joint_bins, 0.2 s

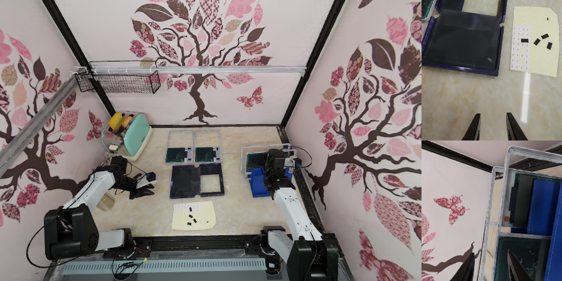R joints -1 60 38 -5 16 81, 344 -357 208, 84 -30 -44, -50 -15 -85, 37. L joints 7 77 49 -59 38 85, 222 224 111, 10 -60 -79, -98 -18 1, 28. Camera -127 -62 892, 64 0 -77, -2 -100 -1

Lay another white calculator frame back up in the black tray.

122 125 119 136 128 137 105 128 128 128 128 128 128 79
